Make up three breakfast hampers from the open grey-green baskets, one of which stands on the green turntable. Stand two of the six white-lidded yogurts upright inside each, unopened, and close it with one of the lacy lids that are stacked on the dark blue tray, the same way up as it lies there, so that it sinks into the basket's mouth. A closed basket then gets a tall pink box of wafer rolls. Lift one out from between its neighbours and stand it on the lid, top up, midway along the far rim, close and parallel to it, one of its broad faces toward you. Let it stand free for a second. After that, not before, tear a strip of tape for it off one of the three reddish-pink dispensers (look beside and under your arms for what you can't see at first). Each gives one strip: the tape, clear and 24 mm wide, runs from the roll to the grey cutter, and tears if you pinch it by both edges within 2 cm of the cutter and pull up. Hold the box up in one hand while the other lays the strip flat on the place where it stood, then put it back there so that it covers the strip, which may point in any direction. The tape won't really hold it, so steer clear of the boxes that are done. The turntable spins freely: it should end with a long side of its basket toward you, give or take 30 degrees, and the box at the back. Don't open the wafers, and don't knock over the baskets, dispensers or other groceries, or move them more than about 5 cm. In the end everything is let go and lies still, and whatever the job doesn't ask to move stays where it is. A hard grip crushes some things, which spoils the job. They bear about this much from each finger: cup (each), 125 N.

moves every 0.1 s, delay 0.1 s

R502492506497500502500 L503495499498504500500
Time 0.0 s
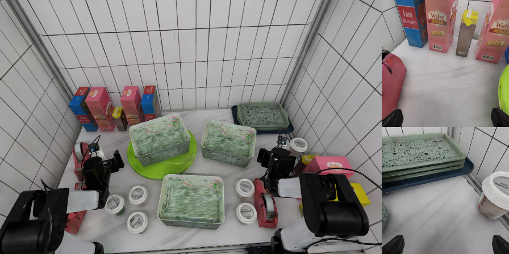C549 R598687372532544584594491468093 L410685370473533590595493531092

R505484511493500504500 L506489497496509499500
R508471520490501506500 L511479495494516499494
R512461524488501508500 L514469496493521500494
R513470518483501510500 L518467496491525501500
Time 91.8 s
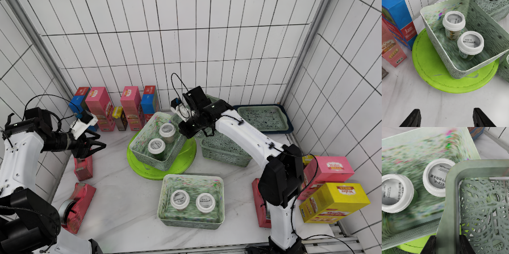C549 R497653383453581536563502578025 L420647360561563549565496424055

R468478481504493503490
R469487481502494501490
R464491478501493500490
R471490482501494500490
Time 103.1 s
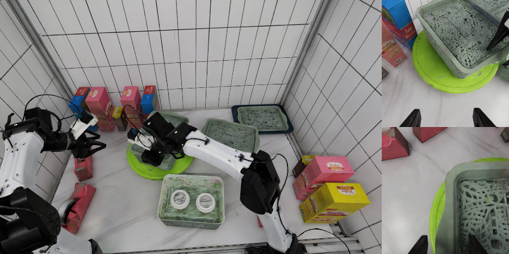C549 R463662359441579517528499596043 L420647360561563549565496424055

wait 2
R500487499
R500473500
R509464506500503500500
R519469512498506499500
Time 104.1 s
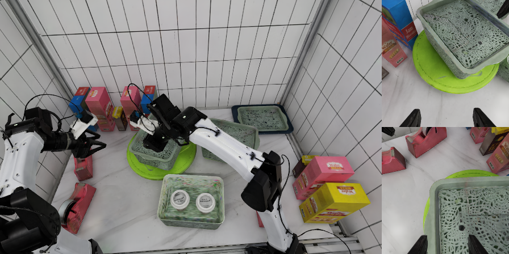C549 R469645365440576524534497594044 L420648360561563549565496424055

R531505516496511498500 L516497498499495502500
R530505518497511499500 L519495498499492504500
R531508519497512499500 L525497499498489505500
R536511523497514499500 L534499499497488506500
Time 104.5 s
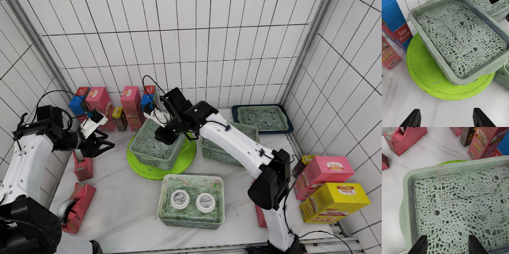C549 R479645372444577530544498590044 L428648360558566548566496425055

R528508521498512500500 L524497501498489504500
R528506523499512501500 L519497504499487504500
R529506523499512501500 L519500505498485505500
R534509526499513501500 L529501503497484506500
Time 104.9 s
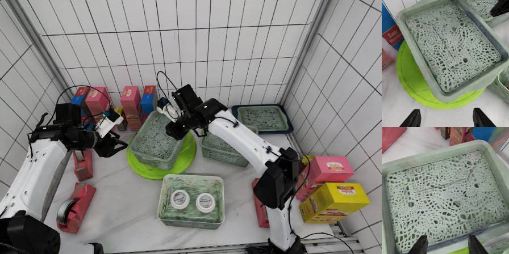C549 R489646378448578535555498584044 L440648359553570548571496429055

R527508521499511501500 L521498502499487504500
R528508522499511501500 L517496504499485504500
R528508523499511501500 L518497505499483504500
R534510526499513501500 L528497504498483505500
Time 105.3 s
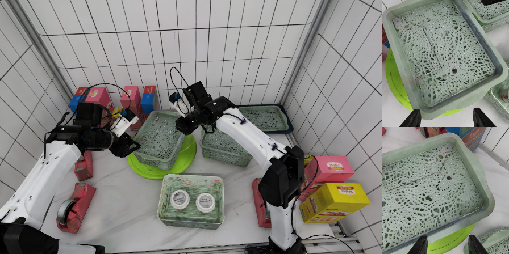C549 R498647385452578541564498577044 L450649359546575548576496435055

R527509520499511501500 L521495505500486504500
R529510521499511501500 L517494509500483504500
R529510522499511501500 L518496511500481504500
R534511525499512501500 L528497510498481504500
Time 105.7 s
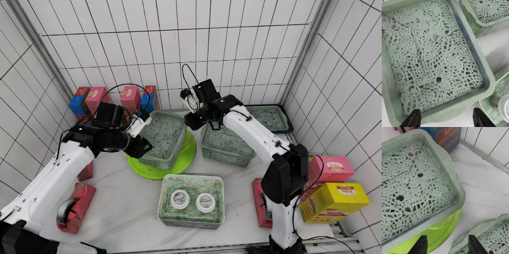C549 R507649392457577546571499570044 L461649357538579549581497442055

R527511520499510501500 L521498508499484503500
R528514521498511500500 L518498508498482503500
R528517522498511500500 L518500506498481504500
R533520526497512500500 L526499506497480504500
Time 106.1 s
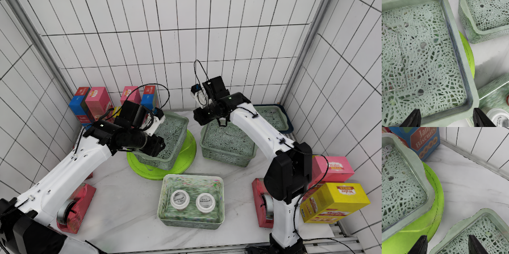C549 R516649398461576551578498562044 L472649358530582549587497451055

R526520522497510500500 L520501504498484503500
R528525524497511500500 L513506506497484504500
R527528526496511500500 L509511506496485505500
R531532530496512500500 L514513507496485505500
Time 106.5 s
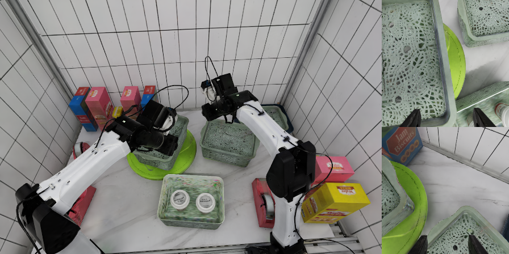C549 R525649404465575556584498554044 L482651358523585547592497460055

R525530525496510500500 L511511504497489504500
R527528526496511500500 L502511503499491503500
R528525527498511500500 L494509504501493502500
R532526530498512501500 L493510506503494502500
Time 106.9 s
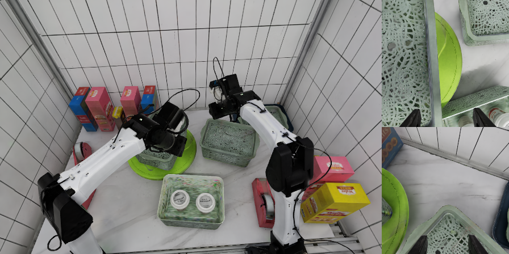C549 R534654410471577557589499546044 L487655358518588543594498466055

R526525524497510500500 L494510505503495502500
R528528524497510500500 L494509506503496501500
R528529524497510500500 L496506507504496500500
R532532527497512501500 L496509507504497500500
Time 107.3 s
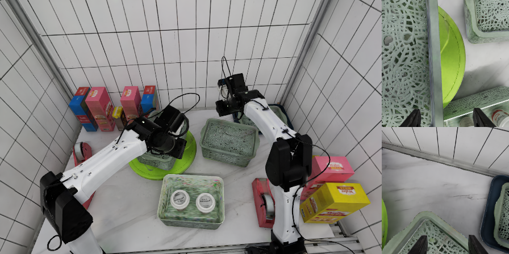C549 R542658416477577560593499538044 L487659357516589542595499468055

R526529523497510501500 L495505506504497500500
R529532522497510500500 L495503506505497500500
R529533521497510500500 L496501507505497500500
R532536525497511501500 L495502506505497500500
